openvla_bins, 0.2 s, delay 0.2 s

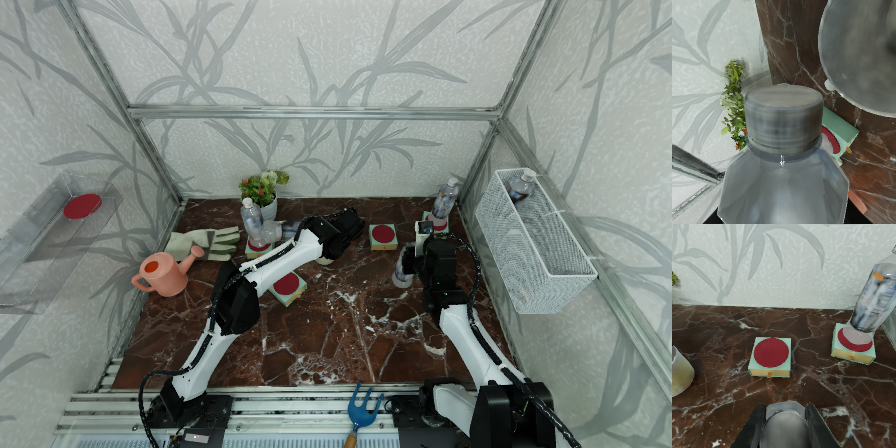R 219 62 849, -7 -44 89, 100 -6 5, 29. L -92 18 921, -47 -22 85, -9 97 21, 53. Camera 896, 1 -63 -77

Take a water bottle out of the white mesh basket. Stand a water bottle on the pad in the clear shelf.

128 127 127 129 129 129 182 129 129 128 127 129 128 34
